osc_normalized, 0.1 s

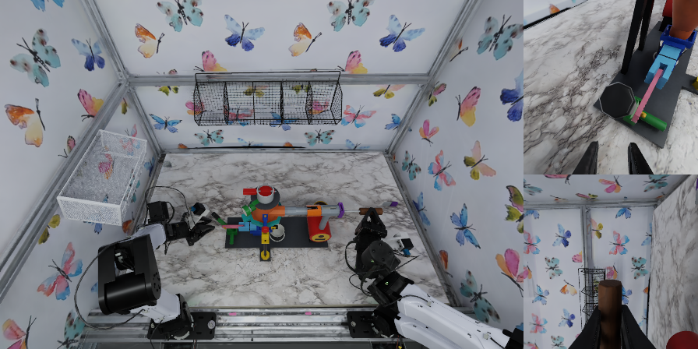R 265 -277 224, 94 -33 1, 1 1 -100, 20. L 304 249 83, 44 -75 -50, -86 -51 1, 29. Camera -114 60 881, 63 0 -77, -1 -100 0

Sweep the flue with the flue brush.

[0.000, 0.018, 0.001, 0.000, 0.000, 0.000, 0.81, 0.000, 0.000, 0.000, 0.000, 0.000, 0.000, 0.37]
